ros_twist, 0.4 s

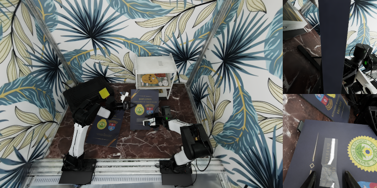R 297 -122 73, 31 76 -57, 79 12 60, 49. L 401 -27 119, 14 -99 1, -59 -8 81, 17. Camera -116 -67 895, 63 -1 -78, 2 -100 3

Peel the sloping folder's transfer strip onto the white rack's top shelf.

right_twist: {linear: {x: -0.001, y: -0.001, z: 0.000}, angular: {x: 0.00, y: 0.00, z: 0.00}}
right_gripper: {position: 0.050}
left_twist: {linear: {x: 0.000, y: -0.001, z: 0.000}, angular: {x: 0.00, y: 0.00, z: 0.00}}
left_gripper: {position: 0.002}
